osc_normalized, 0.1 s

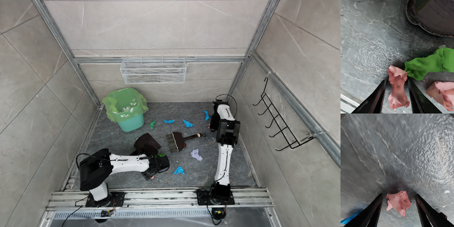R 474 -401 13, -1 -3 -100, -94 33 0, 66. L 145 70 14, 18 16 -97, 64 -77 0, 48. Camera -121 -51 902, 64 -1 -77, -1 -100 0

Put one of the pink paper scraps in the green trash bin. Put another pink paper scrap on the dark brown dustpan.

[0.000, 0.000, 0.000, 0.000, 0.000, 0.000, -0.25, 0.002, -0.001, 0.001, 0.000, -0.004, 0.000, 0.12]
